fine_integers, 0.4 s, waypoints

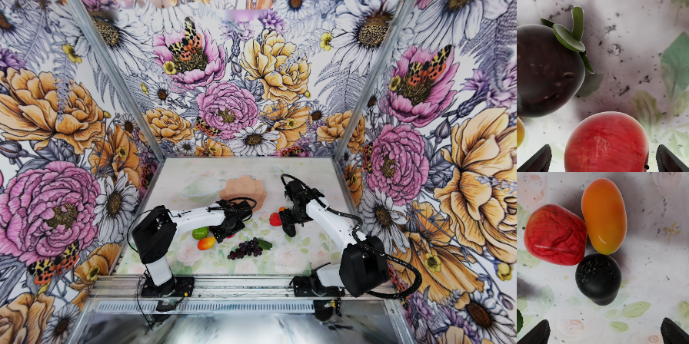R 239 -217 115, 15 4 -99, 26 -96 0, 89. L 216 79 37, 12 12 -98, 57 -82 -3, 88. Camera -131 -58 889, 65 0 -76, 0 -100 0
23855,-21733,11483,-30839,-4149,-2450,8911,21630,7862,3695,-29133,-9039,-2344,8812

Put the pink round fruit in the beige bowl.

23844,-21738,11481,-30843,-4150,-2432,8824,22176,7892,1817,-29288,-9021,-2494,8720
